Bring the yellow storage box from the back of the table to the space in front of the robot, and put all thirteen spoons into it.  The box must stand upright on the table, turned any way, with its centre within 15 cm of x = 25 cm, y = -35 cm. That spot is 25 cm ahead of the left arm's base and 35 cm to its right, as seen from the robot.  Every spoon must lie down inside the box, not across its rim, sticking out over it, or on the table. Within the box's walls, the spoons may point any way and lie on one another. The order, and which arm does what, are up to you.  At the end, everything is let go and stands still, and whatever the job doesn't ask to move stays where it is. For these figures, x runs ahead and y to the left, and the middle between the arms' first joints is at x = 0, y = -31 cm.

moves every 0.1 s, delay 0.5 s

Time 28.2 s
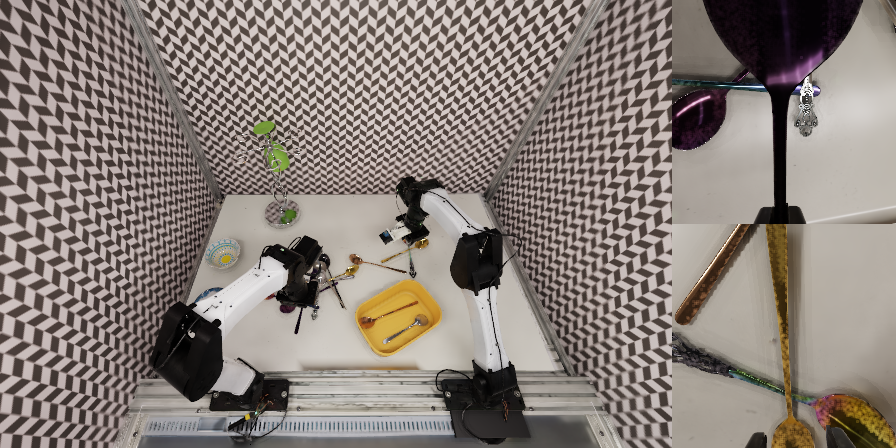C551 R561699392498600504458496591029 L477694331507600505598494480005

L571501502501528505496
L563509502501523505496
L556514502501519505496
L538514501501513505496
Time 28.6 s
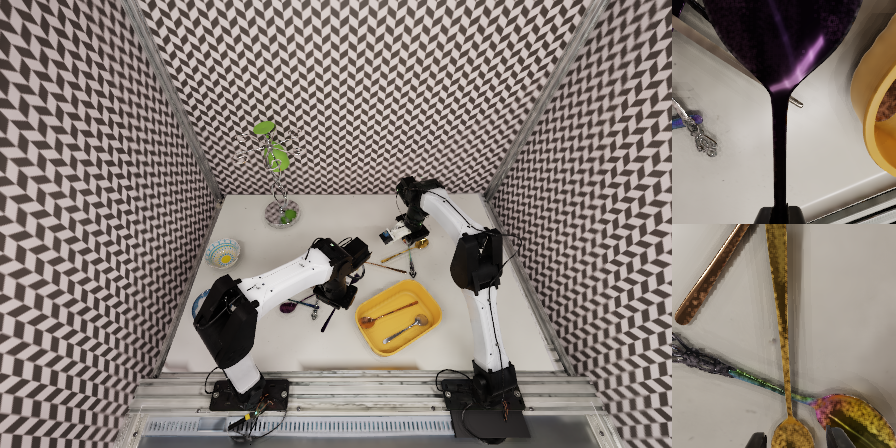C551 R561699392498600504458496591029 L502693330505600500586496449005

L526512501501509504496
L511508501500505504496
L504505501501503504496
L500505500501501504496
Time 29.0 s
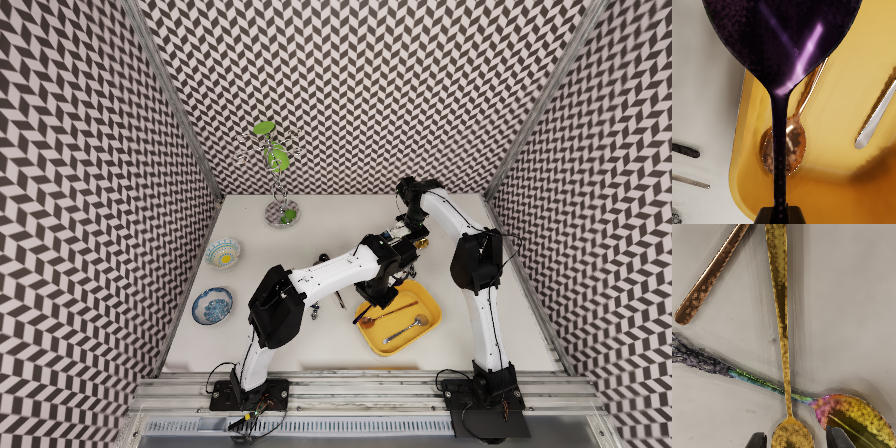C551 R560699392498600504458495591029 L527693332505600501569497427005

L499506500501501504496
L500506500501501504496
L500506500500501503496
L501505499
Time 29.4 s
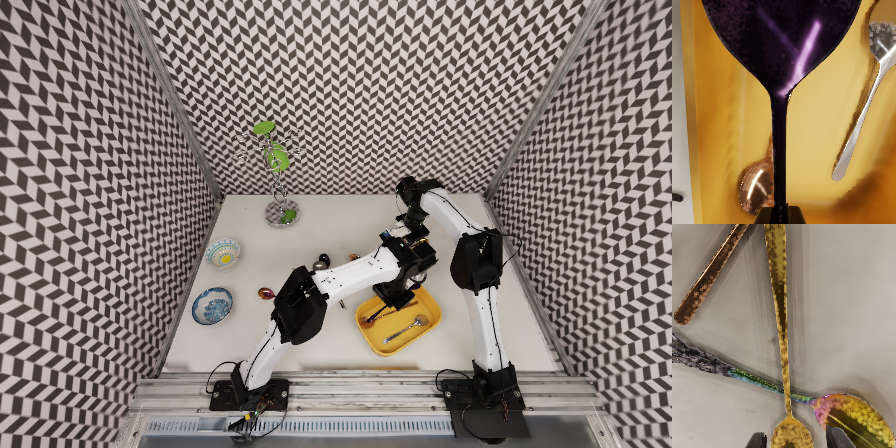C551 R560699392498600504458495591029 L536695333505600500562497422005

L500503499
hold
hold
hold
